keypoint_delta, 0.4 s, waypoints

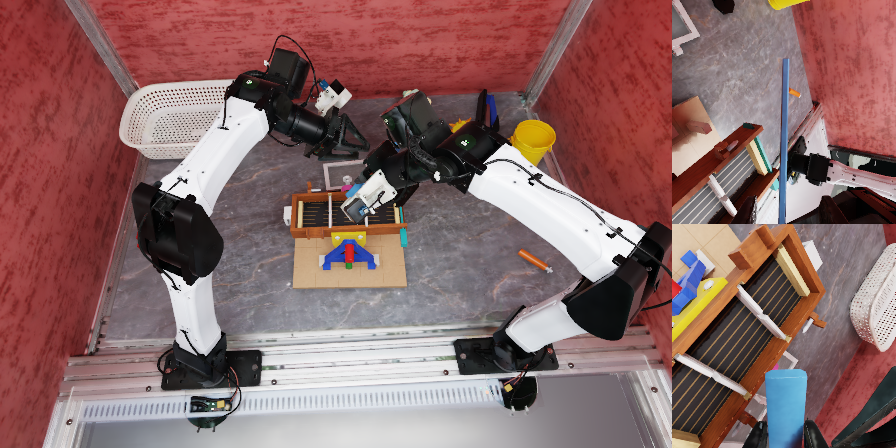R 40 588 416, -54 78 32, -59 -62 52, 18. L 28 568 483, 85 52 -5, 50 -83 -25, 35. Camera 831, -2 87 49, 100 2 0

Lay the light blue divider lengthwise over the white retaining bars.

R498493497484485512505507492 L500500500502497499498504501
